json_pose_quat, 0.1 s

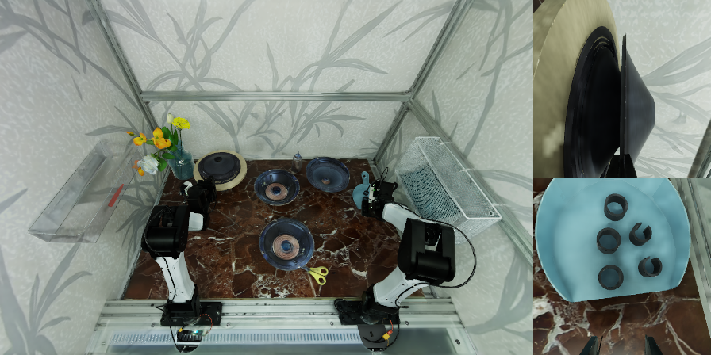R 385 -420 59, 48 -28 -83, -22 -96 20, 34. L 506 293 132, 99 -6 -12, 12 -1 99, 2. Camera -116 47 890, 64 0 -77, 0 -100 0
{"right": {"position": [0.385, -0.420, 0.059], "rotation": [0.126, 0.953, -0.079, 0.265], "gripper": 0.034}, "left": {"position": [0.506, 0.293, 0.132], "rotation": [0.481, 0.546, 0.513, 0.456], "gripper": 0.002}}

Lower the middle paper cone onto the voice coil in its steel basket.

{"right": {"rotation": [0.126, 0.953, -0.078, 0.264]}, "left": {"position": [0.506, 0.293, 0.130], "rotation": [0.482, 0.545, 0.514, 0.454], "gripper": 0.000}}
